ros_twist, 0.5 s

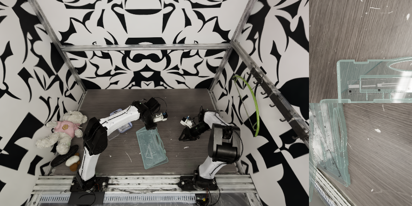R 228 -235 92, -17 66 -73, 18 -71 -68, 32. L 312 -55 106, 8 -29 -95, -96 -27 0, 20. Camera -117 -59 889, 62 0 -78, -1 -100 0

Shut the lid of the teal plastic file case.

right_twist: {linear: {x: 0.002, y: -0.001, z: 0.000}, angular: {x: 0.00, y: 0.00, z: -0.01}}
right_gripper: {position: 0.032}
left_twist: {linear: {x: 0.003, y: -0.019, z: -0.080}, angular: {x: -0.02, y: -0.01, z: 0.01}}
left_gripper: {position: 0.017}
